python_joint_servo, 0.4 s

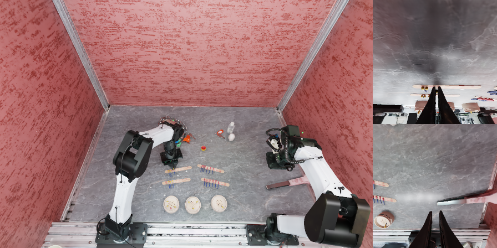R joints -8 76 59 -61 -3 -8, 255 -336 136, 21 0 -98, 0 -100 0, 13. L joints -27 124 88 -66 12 -42, 296 113 20, -28 -9 -96, 27 -96 1, 4. Camera -124 56 882, 63 -1 -77, 1 -100 1
right.servo_j([-0.147, 1.334, 1.026, -1.065, -0.045, -0.136])
right.gripper.move(0.013)
left.servo_j([-0.470, 2.164, 1.539, -1.155, 0.216, -0.730])
left.gripper.move(0.004)

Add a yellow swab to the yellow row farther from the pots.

right.gripper.move(0.014)
left.servo_j([-0.467, 2.163, 1.533, -1.170, 0.221, -0.730])
left.gripper.move(0.000)
